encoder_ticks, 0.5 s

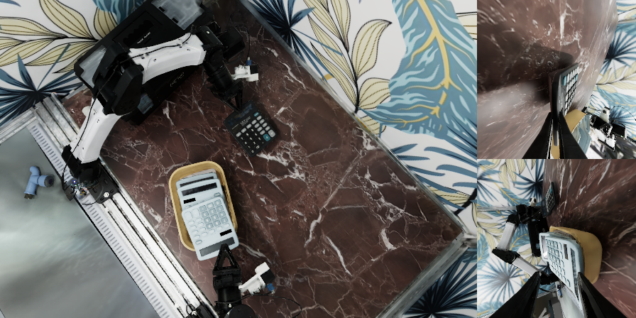R joints 21 24 6 -8 -33 75, 176 -136 122, 49 79 -37, -21 -31 -93, 54. L joints -3 138 114 -63 48 -8, 467 164 66, -1 -73 -68, 8 -68 73, 9. Camera 239 -108 923, 14 17 -97, 77 -64 0
2292,2323,2118,1960,1673,2899,54,2018,3618,3343,1331,2590,1958,9

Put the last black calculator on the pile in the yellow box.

2202,2322,2131,1989,1701,2889,75,1986,3459,3314,1221,2587,1968,0
